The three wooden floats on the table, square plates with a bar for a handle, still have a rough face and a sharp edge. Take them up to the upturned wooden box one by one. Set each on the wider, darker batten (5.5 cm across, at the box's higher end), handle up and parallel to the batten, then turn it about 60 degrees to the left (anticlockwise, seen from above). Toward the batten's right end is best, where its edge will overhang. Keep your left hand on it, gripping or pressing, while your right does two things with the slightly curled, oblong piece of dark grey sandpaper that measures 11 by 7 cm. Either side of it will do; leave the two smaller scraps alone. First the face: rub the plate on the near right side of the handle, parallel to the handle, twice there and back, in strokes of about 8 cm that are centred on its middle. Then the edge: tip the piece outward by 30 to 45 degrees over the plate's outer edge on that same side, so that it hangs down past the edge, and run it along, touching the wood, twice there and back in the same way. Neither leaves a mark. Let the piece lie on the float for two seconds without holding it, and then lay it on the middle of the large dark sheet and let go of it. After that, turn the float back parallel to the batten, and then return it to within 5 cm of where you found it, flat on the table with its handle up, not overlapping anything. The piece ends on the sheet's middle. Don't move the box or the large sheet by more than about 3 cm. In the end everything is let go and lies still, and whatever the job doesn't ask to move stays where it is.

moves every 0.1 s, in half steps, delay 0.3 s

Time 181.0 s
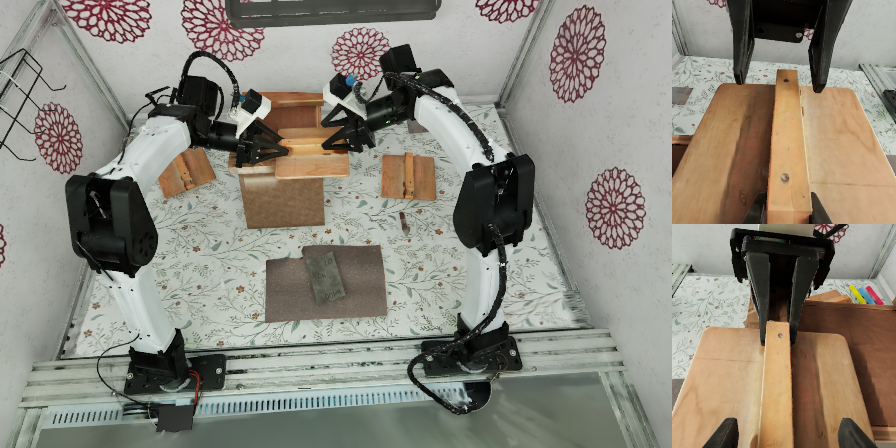C558 R492646394409542498497499600054 L474654394595532503505494400019

R543464465493524494505
R545494456486528490505
R543526444481532488508
R539536443484534487505
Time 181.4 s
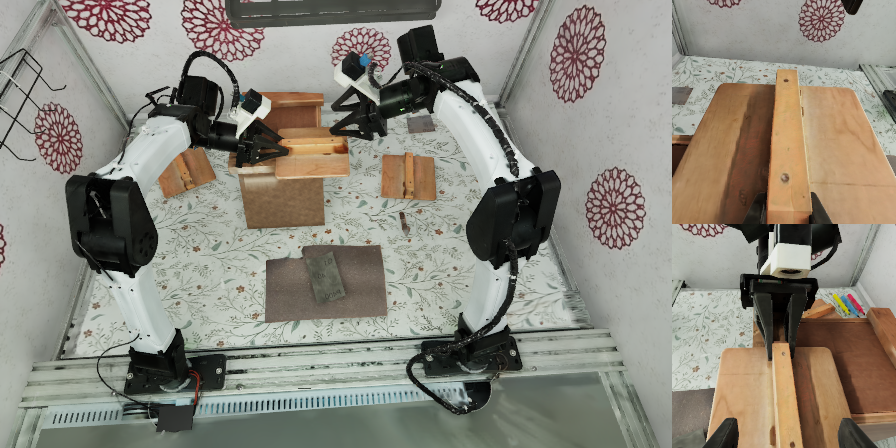C558 R498630390408539508507495600056 L474654394595532503505494400019

R531548446487536488508
R524558450488538490505
R512570457488540490508 L500484500505494496490
R505576462488540492505 L500470500511488494490
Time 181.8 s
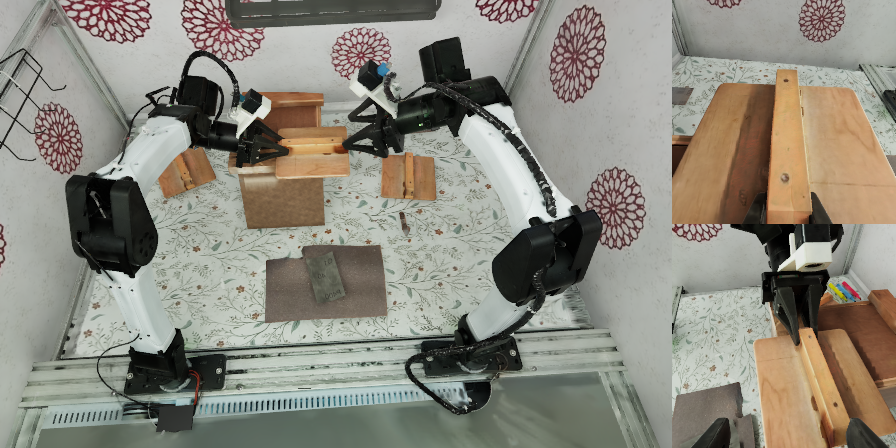C558 R505630376411543518520502598065 L474654394595532503505494400019

R500578472488542492508 L502470493511474496490
R498582477488544492505 L504470488510464498490
R492584484488546492507 L508470486508456499490
R490588489489548493505 L511470496508452499490
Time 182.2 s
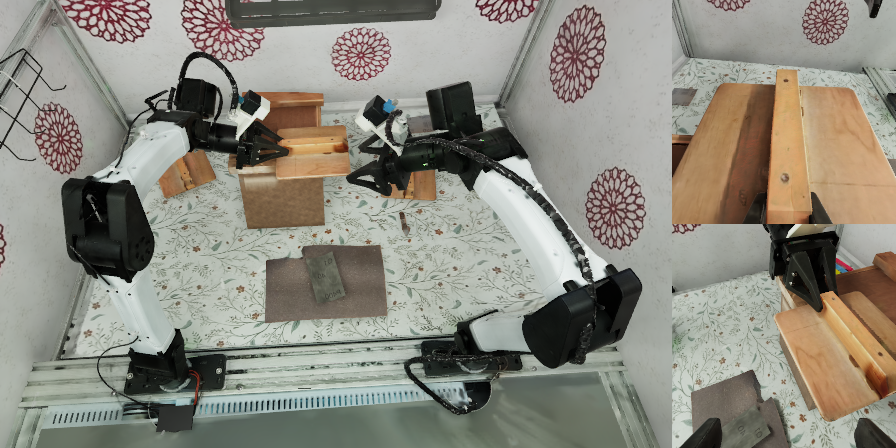C558 R506639363416547527534508594074 L474654393595531508511495401019

R488588496489552493508 L508470505508448499490
R485588501489554493506 L508468510508444499490
R485588506491556493500 L506468511508444499490
R486590509490556491500 L503468514509444497490
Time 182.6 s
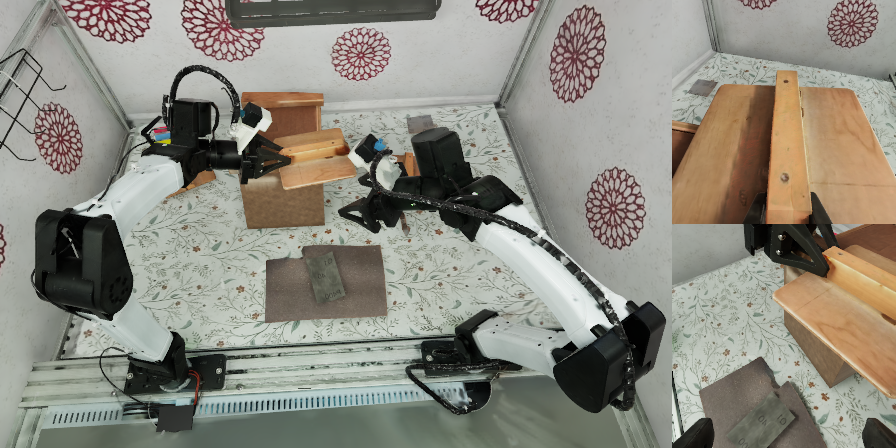C558 R503651354422552535548513587083 L475654387591533527530496405019

R494572519495548491500 L497470520509454497490
R495570521497550491500 L494470524509452497490
R490580519496550489500 L492470524509450497490
R490582512496544489500 L491470521510454498490
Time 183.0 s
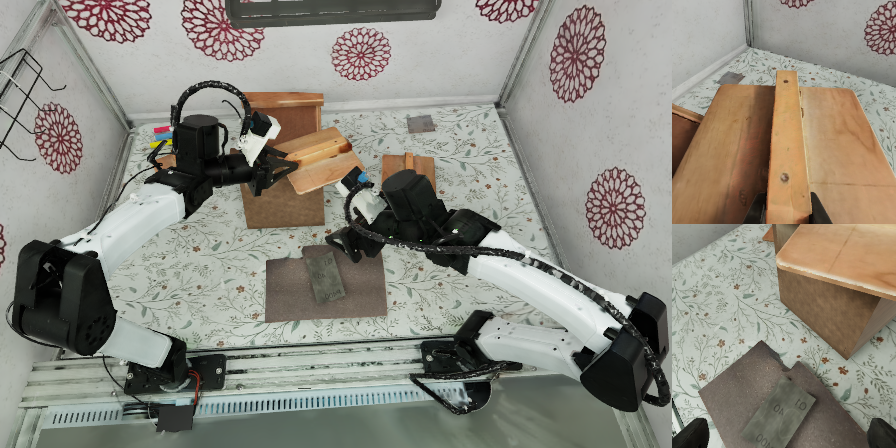C558 R499664348431559542562518576086 L478653384583534545549496413019

R492588514497546486500 L491470521510452498490
R492586518499550485500 L491470521509448497490
R491574516501542487500 L489470521509452497490
R492576518501544485500 L487472522509452497490
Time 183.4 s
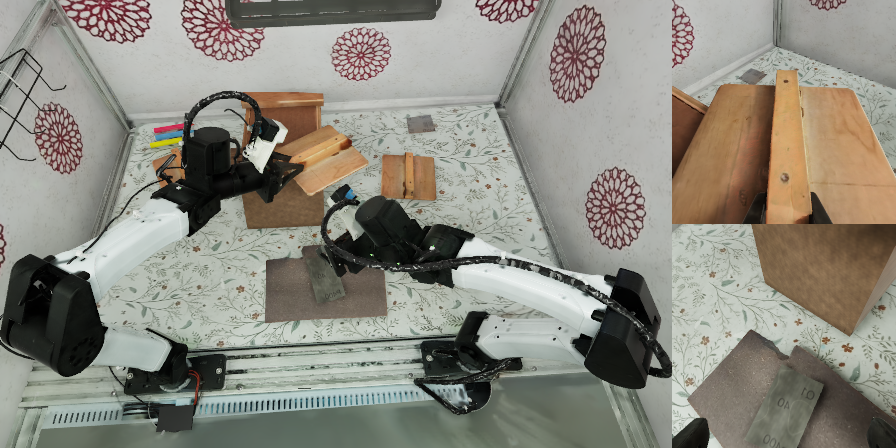C558 R496674347442565549574518564086 L480653383574535557562497422019

R494568519503544486500 L485472523509452497490
R491564516506542487500 L484472521509452497490
R494540519508534493500 L482472520509460497490
R492520524511530496500 L474476522508466497490
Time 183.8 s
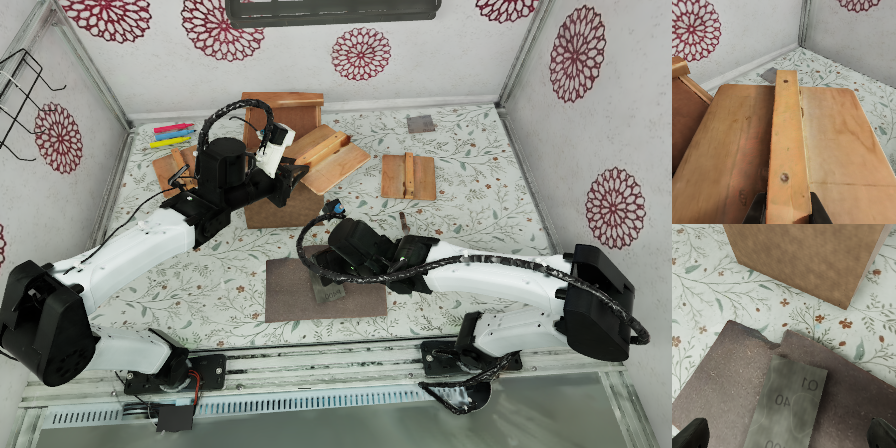C558 R493686346455572553585515551086 L482653382563536569574498433019

R490512525513528495500 L472480523506470500490
R489518521512524493500 L473482520506472500490
R496524518511522490500 L475484518504476500490
R502524518511520490500 L477486517505478502490
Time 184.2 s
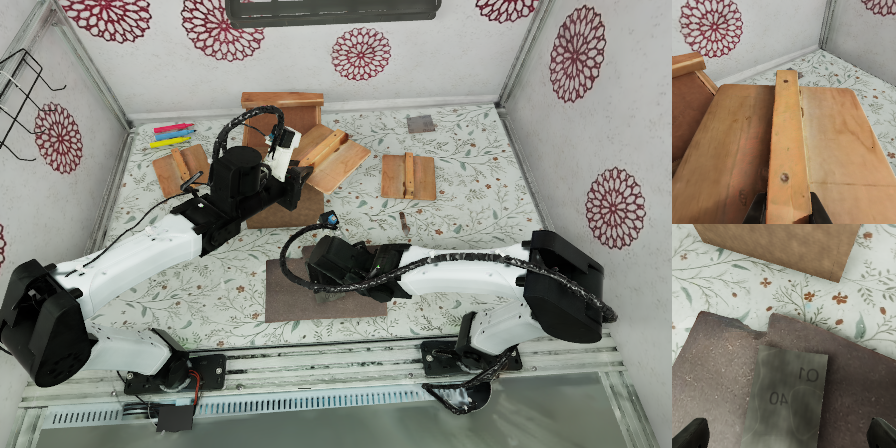C558 R491692346464575556591513540086 L483653382555536575581498442019

R502522516511518490500 L477488517505478502490
R503522514510516488500 L478490515503480503490
R503524514510516486500 L476492515503478503490
R507522514512514485500 L476492515501480504490
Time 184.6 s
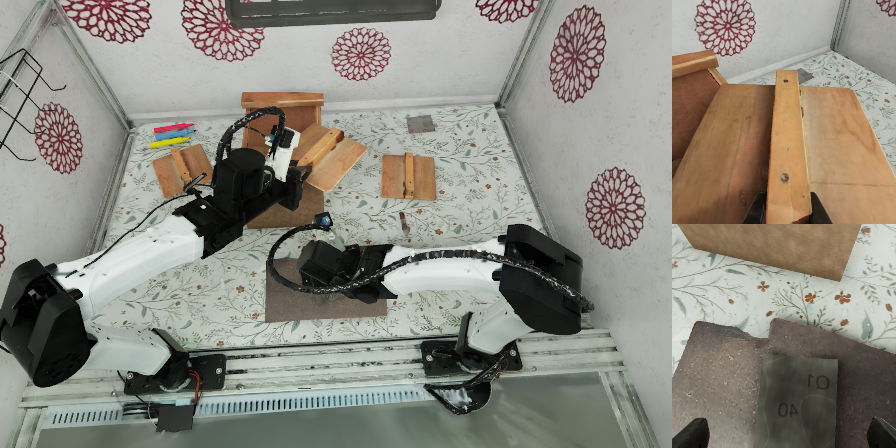C558 R488695346469575558593513534086 L483653382551536578584499446019

R513518512512512485500 L475492518501482504490
R517516513512510487500 L475492518501484504490
R517512513512508487500 L477492517501486504490
R517512513512506487500 L477492517501486504490
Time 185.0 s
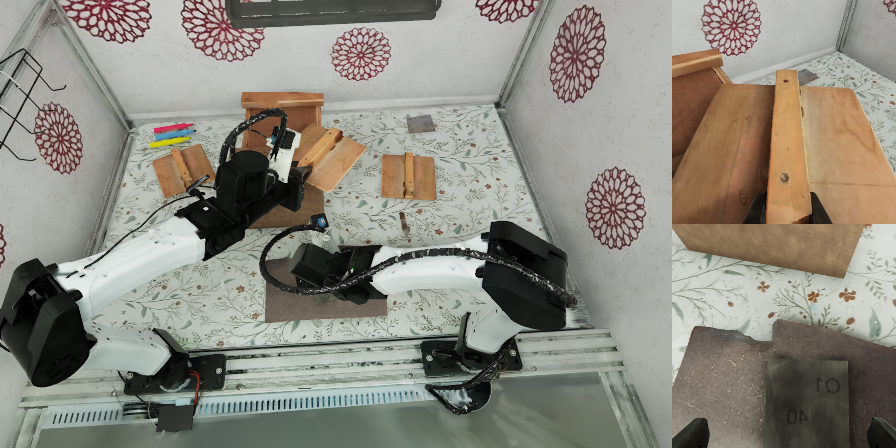C558 R486696347471576558594512531086 L483653382549536579585499448019

R517512511512506485500 L478492517503486503490
R514512510510506488500 L481492513503488503490
R512506508509504490500 L487492511503492501490
R509500507507504495500 L493492509
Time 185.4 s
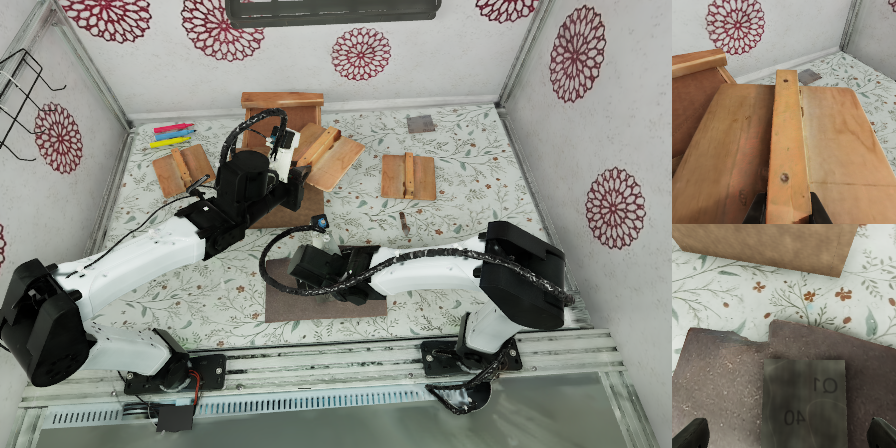C558 R487697347473575560595510529086 L481653382546537581587500451019

R507496506 L498492505
R503498503 L503494503
L506494500
L506494500
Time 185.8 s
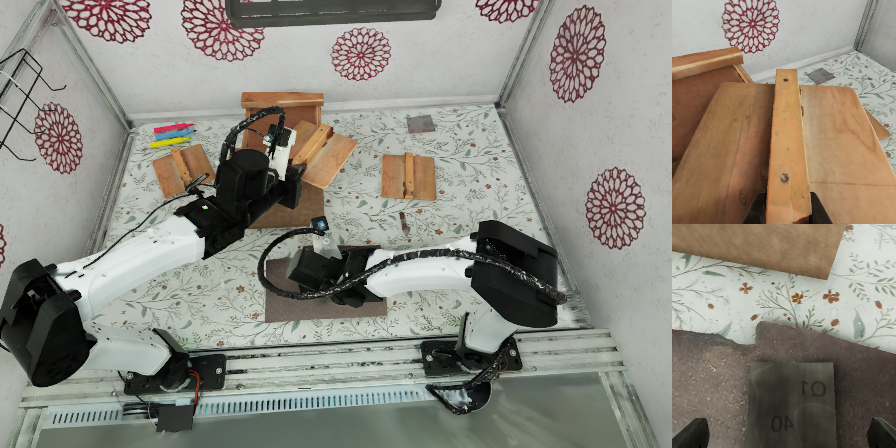C558 R488698348477574563596505528086 L479653383542537583589501455019

L506492500
L506494500
L506494500
L506494500
L506494500
L506494500
L504494500
L504494500
L506494500
L504494500
L504494500
L504494500
L504494499
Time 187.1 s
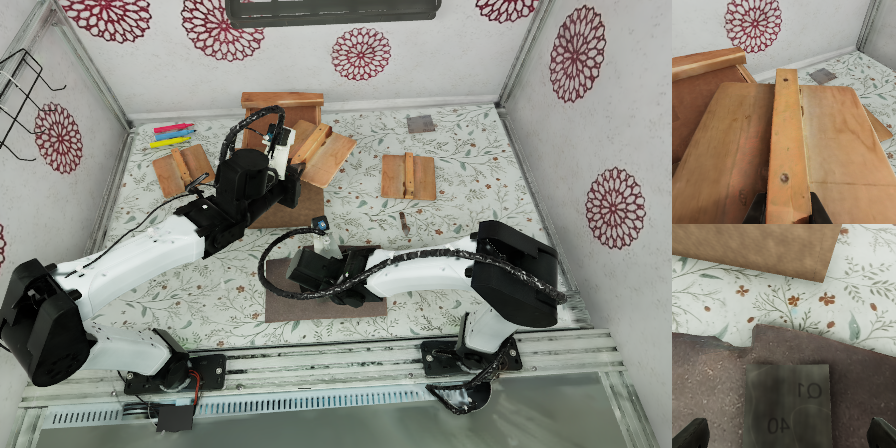C558 R489698348478574564596505527086 L479653384542537583589501455019

R495516510 L504494499
R492530518 L502494499
R487540524 L502494499
R490534519 L502494499
R492530514 L502494499
R492528507 L500494500
R498532507 L500496500
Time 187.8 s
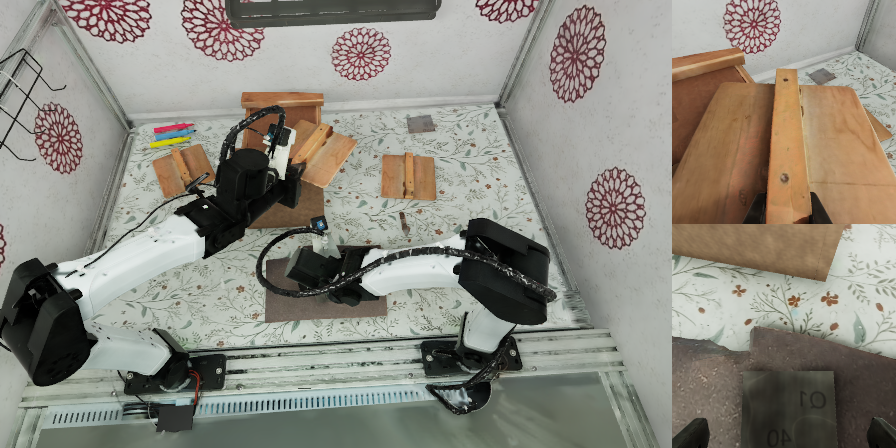C558 R488702351479574563596505526086 L479653384542537583589501454019

R504538505 L500496500
R506536504
R504534505
R504534505
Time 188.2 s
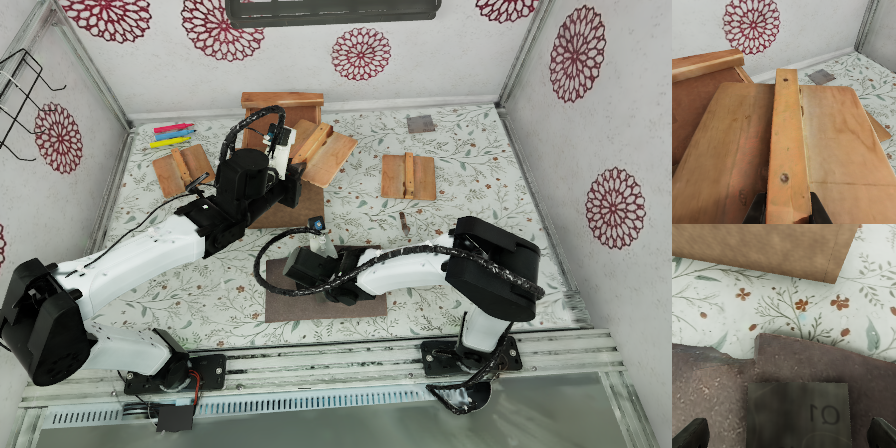C558 R486704352478574564596506527086 L479653384542537583589501454019

R504530505
R505524502
R507520502
R509518501
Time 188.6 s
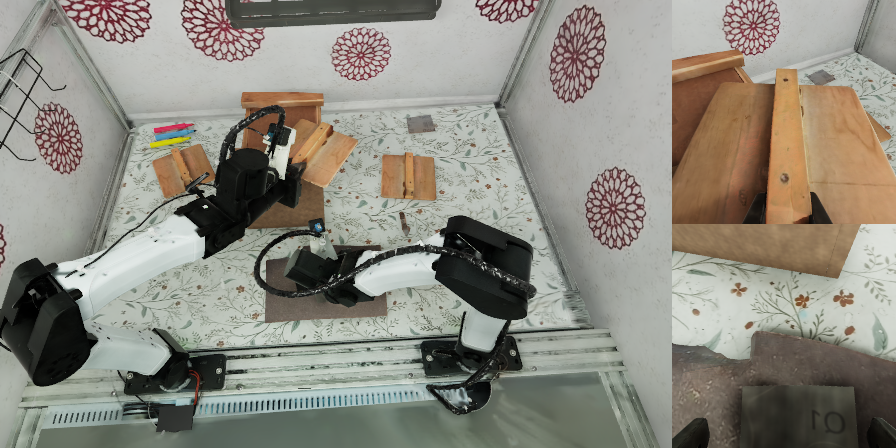C558 R486707352477574564596506527086 L479653384542536583589501454019

R509518501
R509518501
R506516500
R504510499
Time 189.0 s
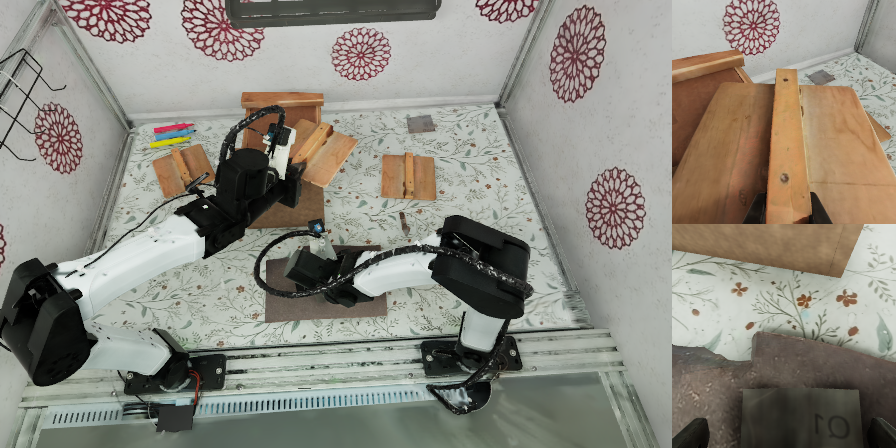C558 R486707352477573564596507527086 L479653384542536583589501454019

hold
hold
hold
hold
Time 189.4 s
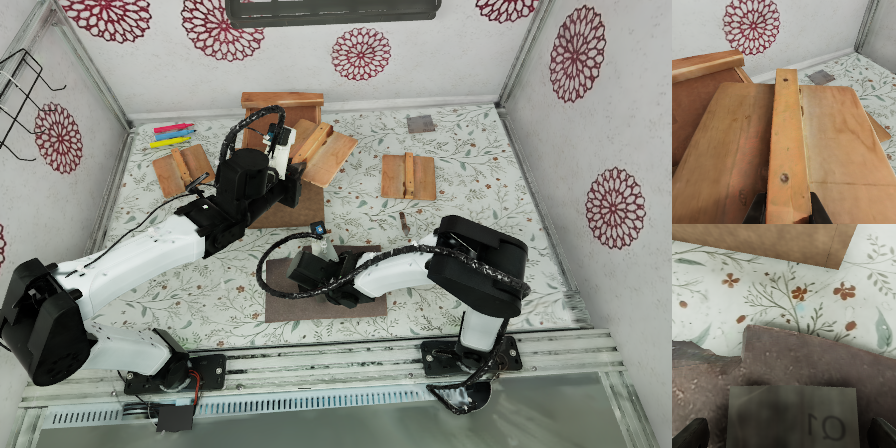C558 R487709352478574563596505528086 L479653384542536583589501454019

hold
R502500499500502500471
R502500499500502500471
R500500500500502500484
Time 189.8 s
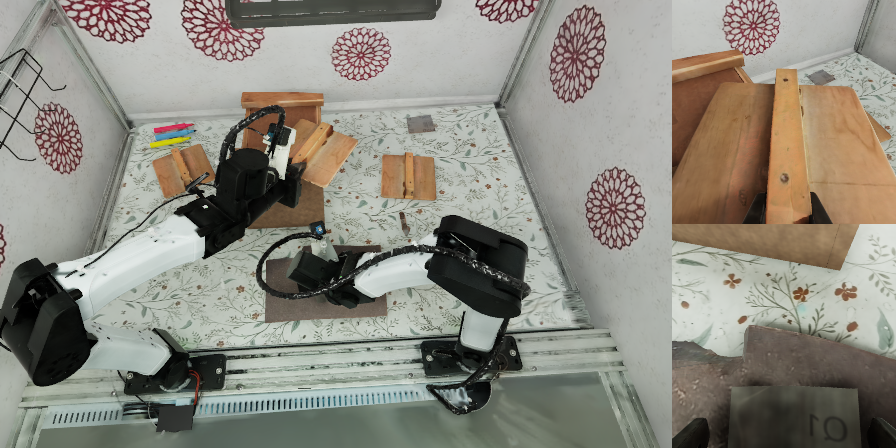C558 R487709352477574563596506528086 L479653384542536583589501454019

R500500500500502500493
R502500499500502500493
R502500499500502500494
R509472497500506500504
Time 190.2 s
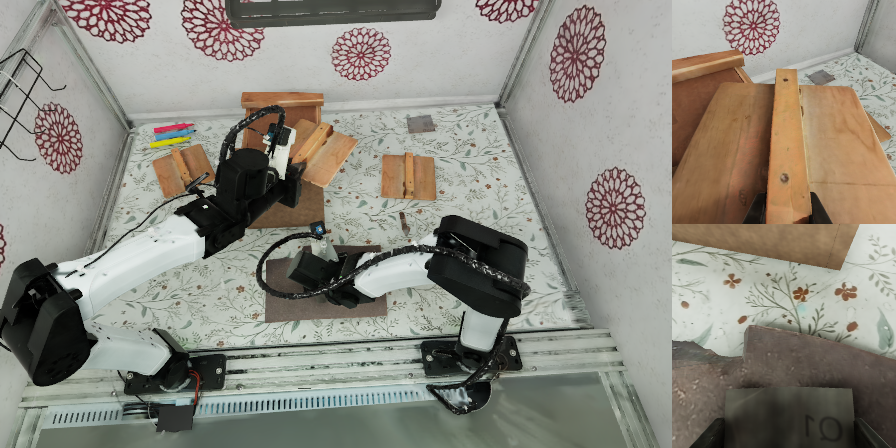C558 R487709352477574563596506528064 L479653384542536583589501454019

R518444496498508501490
R534422494498512501490
R539402496500514504504
R548402497501514504500
R560412501501516502500
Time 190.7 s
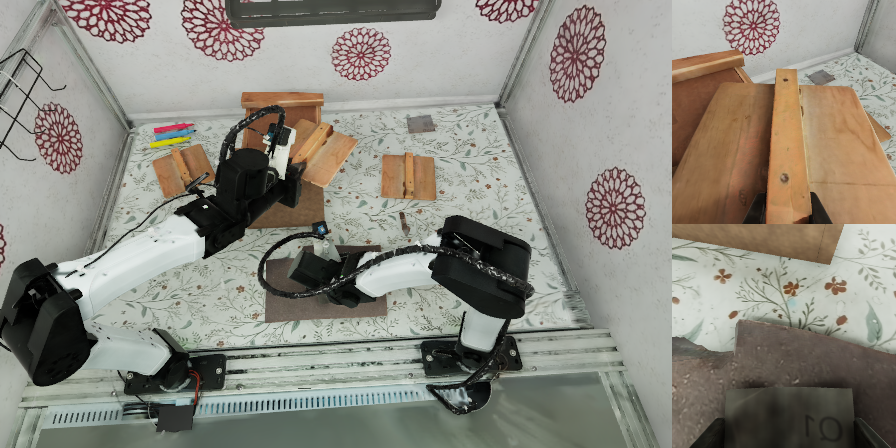C558 R489706351480576562597505525064 L479653384542536583589501454019

R567418509499518498500
R568418516499518498500
R560414523500518500500
R558412523500516500500
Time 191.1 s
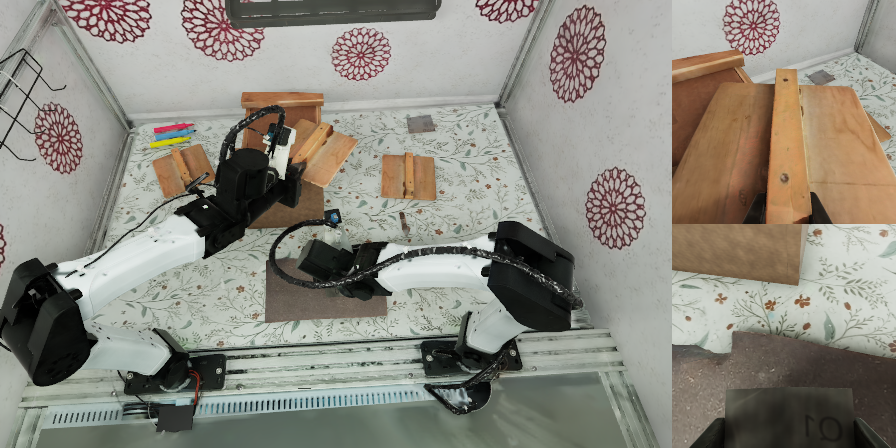C558 R497694351482575563598508519064 L479653384542536583589501454019

R553412527498516501500
R549412529498514501500
R541414530496512500500
R536416529496510500500
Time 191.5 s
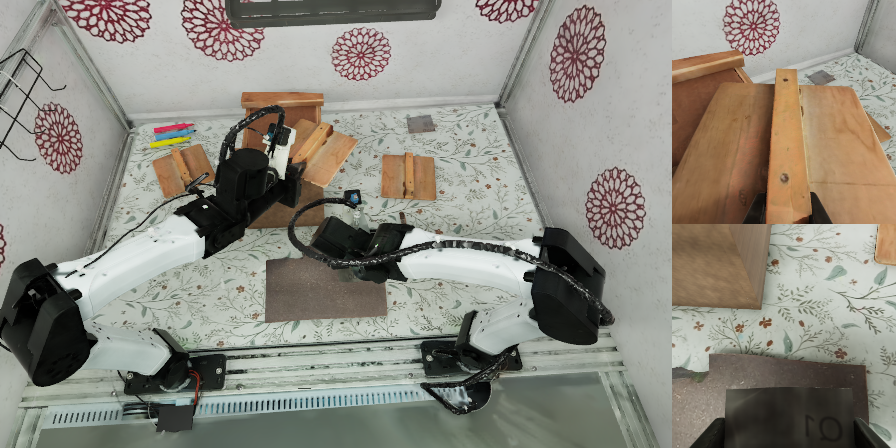C558 R505682356488575565599509509064 L479653384542536583589501454019

R529416532496510500500
R526418535496510500500
R516424539493510498500
R513430540492510496500
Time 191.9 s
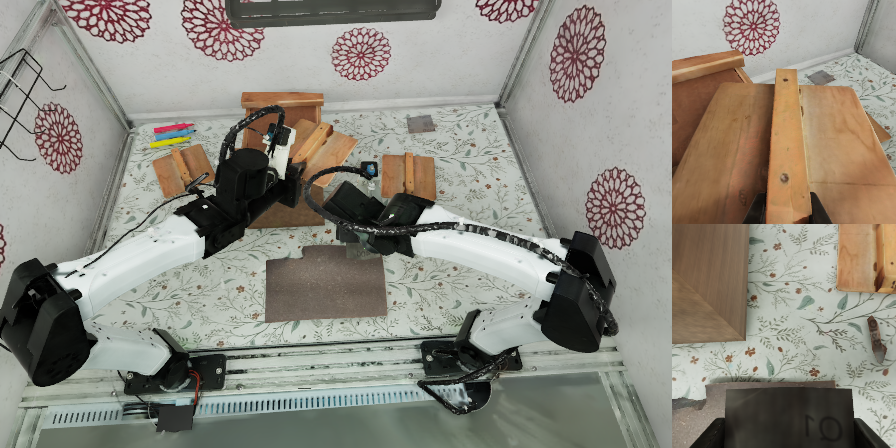C558 R510669363492575566599511499064 L479653384542536583589501454019

R504432541492510496500
R499434543492510496500
R489438545493510498500
R482442545491512499500
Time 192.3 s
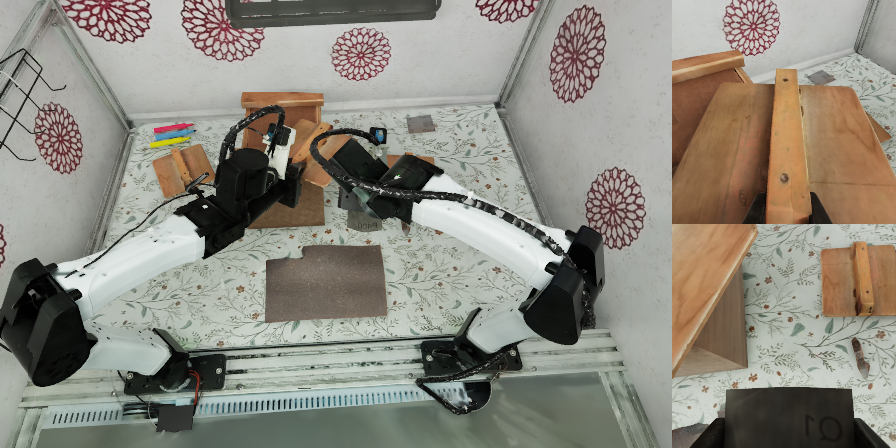C558 R512657371497576565599512490064 L479653384542536583589501454019

R473456538491514499500
R470470528491514499500
R475482518491512499500
R491490503493510498500
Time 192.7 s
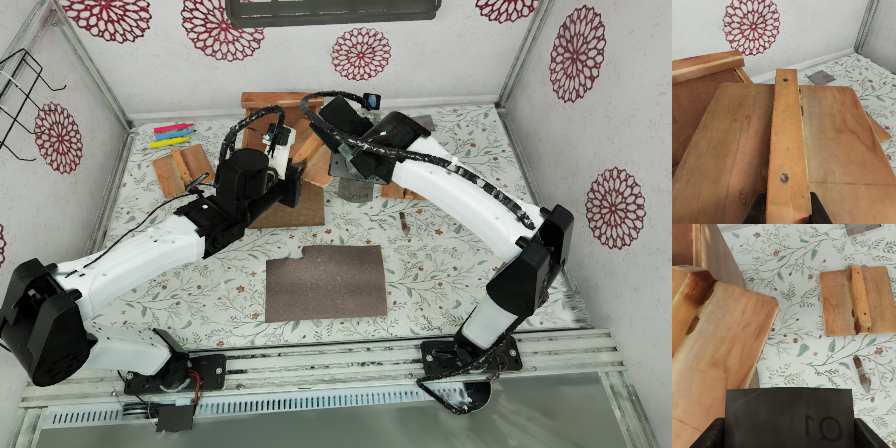C558 R506647381501577564598513484064 L479653384542536583589501454019

R494490500496510500500
R492492496497508499500
R485490499500508500500
R485494499499506498500
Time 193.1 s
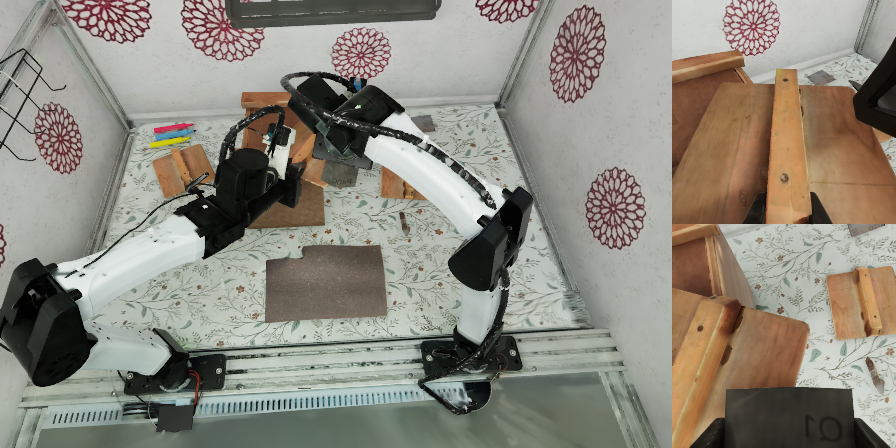C558 R502646385504579561597512478064 L479653384542536583589501454019

R487494500501506497500
R490492502501506497500
R492490501503506497500
R492490501504506499500
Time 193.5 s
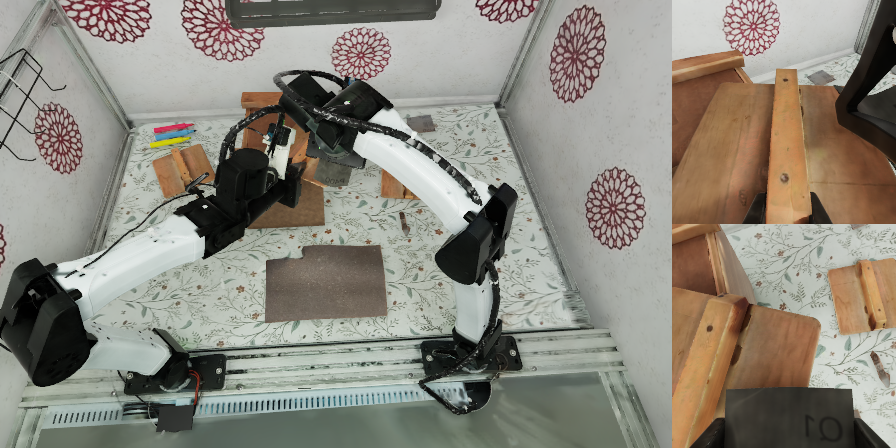C558 R499647386505580560596512476064 L479653384542536583589501454019

R497490499
R503488497
R505486496
R505484496
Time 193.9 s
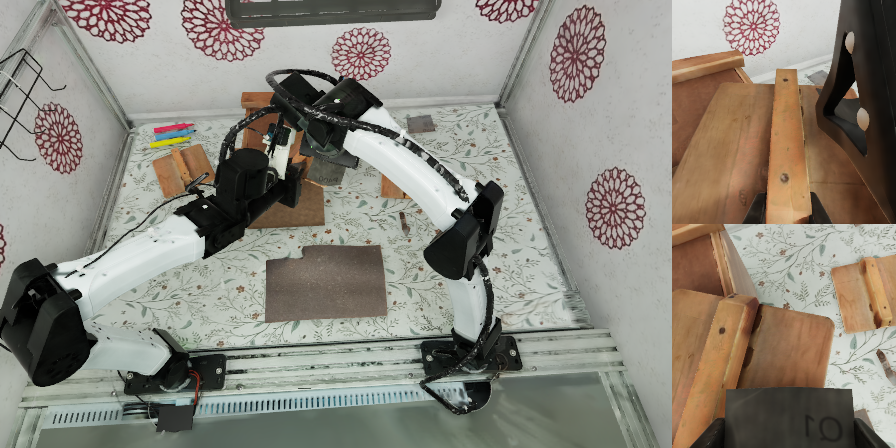C558 R497648387506580559596512474064 L479653384542536583589501454019

R504486499
R504486499
R504490499
R504494499
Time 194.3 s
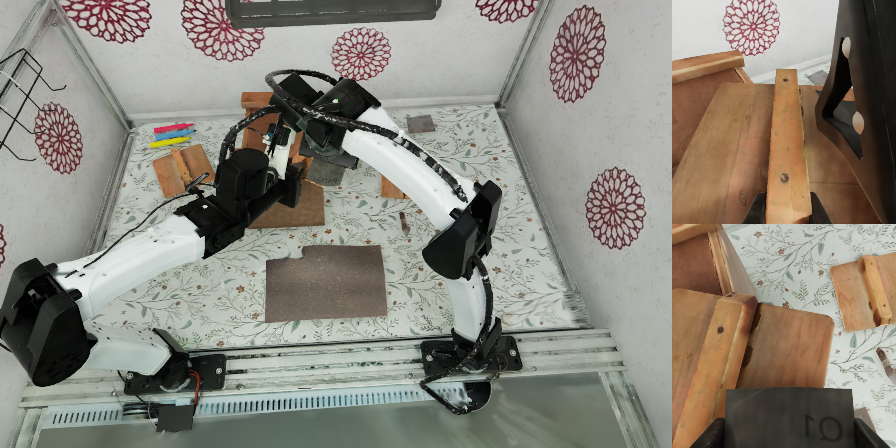C558 R497647387506580559595512473064 L479653384542536583589501454019

hold
hold
hold
hold
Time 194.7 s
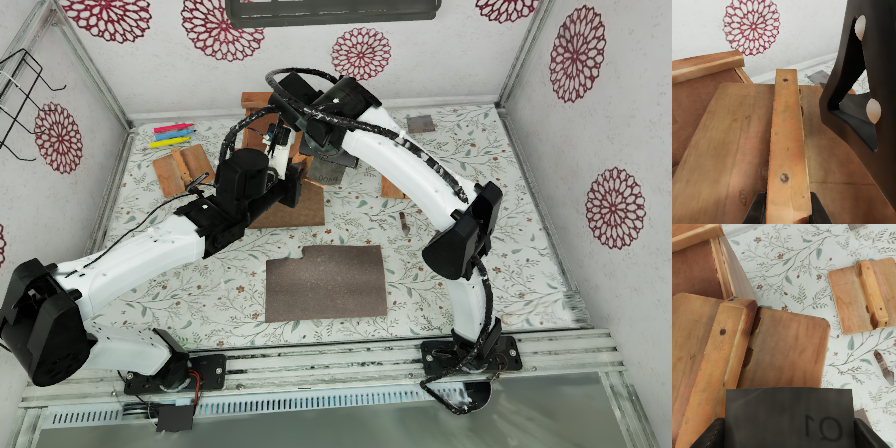C558 R497646386507579560595512473064 L479653384542536583589501454019

hold
L497530497492500507490
L495552493487502511490
L495560491485502512490
R496518495496496501500 L495558491485502512490
R495530491493494505500 L495556493485500512490
R493540488492494507500 L495554493487500511490
R491516488496494512500 L495554493487500511490
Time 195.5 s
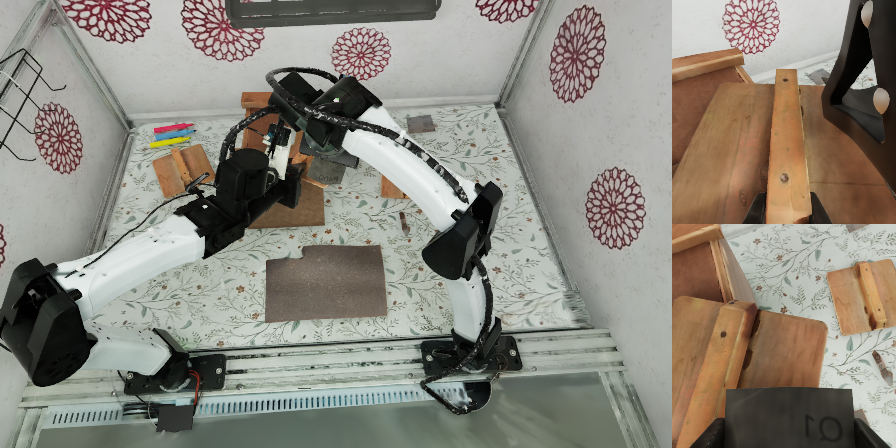C558 R497646386508579560595512473064 L479653384542537583589501454019

R490496491502494516500 L495554493487500511490
R491492493503494514500 L495554493487502511490
R493502492500494513500 L495554493487502511490
R493504492500494511500 L495552493487500511490
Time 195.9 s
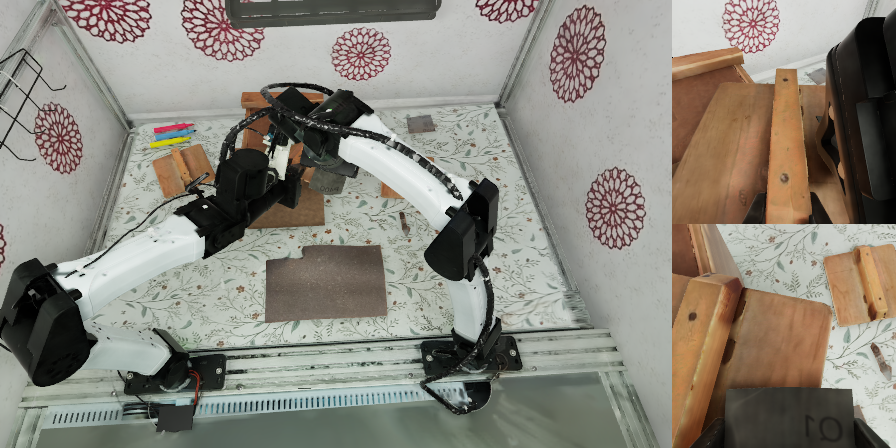C558 R497653386509582557596509473064 L479653383542537583589501454019

R493510492500494511500 L495552493487500511490
R492516490497494510500 L495550493487500511490
R492520490496494508500 L495550493487500511490
R492518490494494507500 L495548493487500511490
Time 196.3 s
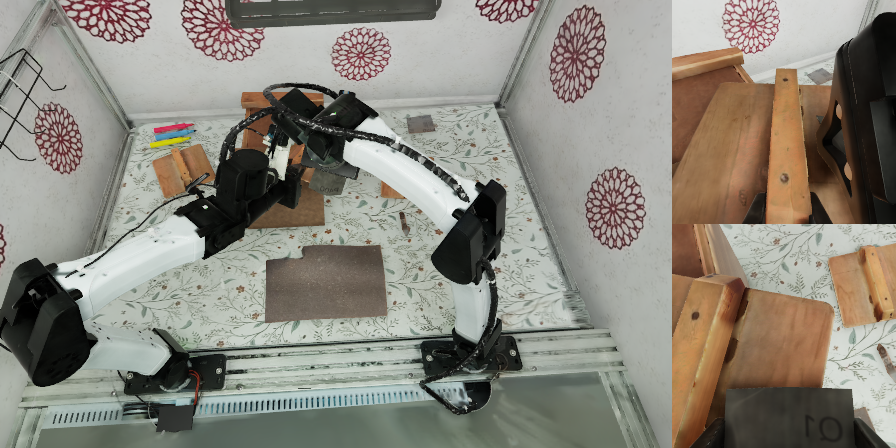C558 R497654386507581559596511473064 L479653384542537583589501454019

R492518490493494505500 L495548493487500511490
R492516490492494503500 L495548493487500511490
R492516490492494503500 L495548493487500511490
R492516490492494503500 L495548493487500511490
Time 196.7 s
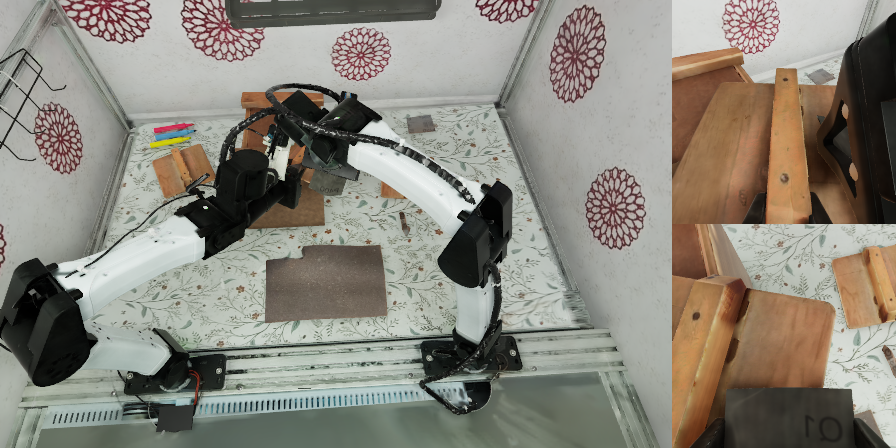C558 R497654386505580560595514473064 L479654384542537583589501454019

R492516490492494503500 L495548493487500511490
R492516490492494503500 L495548493487500511490
R492516490492496503500 L495548493487500511490
R492516490492496503500 L495548493487500511490
R501522502486496497500 L495548493487500511490
R509528514479496491500 L495546493487502511490
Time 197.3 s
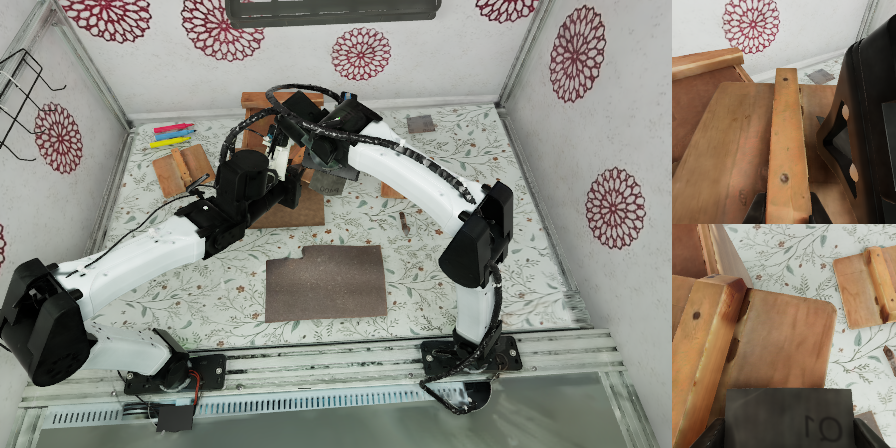C558 R497654386505580560596514474064 L479654384542537583589501454019

R518524525483500489500 L495546493487502511490
R529522532488504490500 L495546493488502513490
R541520530491508488500 L495546493488502513490
R547516534493510488500 L495546493488502513490
R545516535495510487500 L495546493488502513490
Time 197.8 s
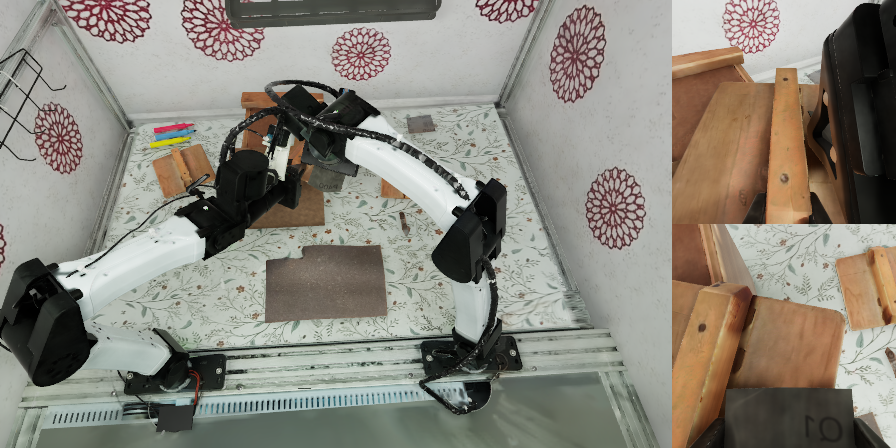C558 R497654389505581558596513474064 L479654384542537583589500454019

R542514533496510489500 L495546493488502513490
R540514532496508489500 L495546493488502513490
R537514536497506491500 L495546493488502513490
R535512536497504492500 L493546492488502513490
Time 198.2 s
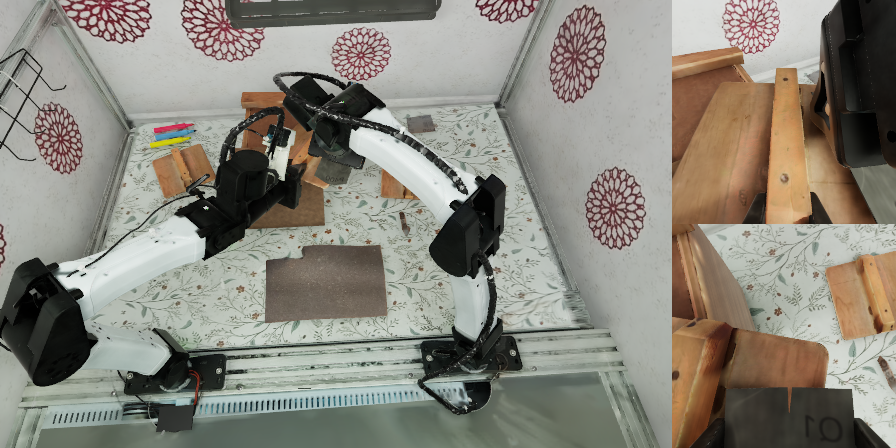C558 R501655393508581557595512470064 L479654384543536583589500454019

R531512538497502492500 L493546492488502513490
R527512539498502494500 L493546492488502513490
R523512540 L493546492488502513490
R522512541 L493546492488502513490
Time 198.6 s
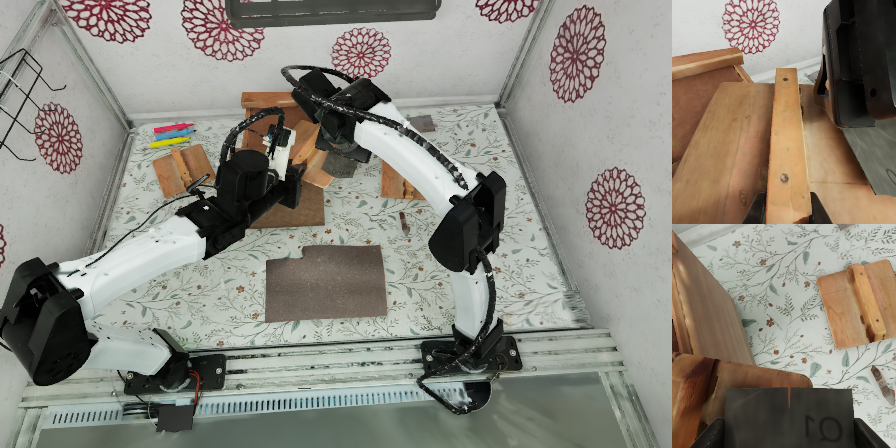C558 R505655397511581557594510467064 L479654384543536583589500454019

R522512541 L493546492488502513490
R520512537 L493546492488502513490
R519512534 L493546492488502513490
R502518510492498496500 L493546492488502513490
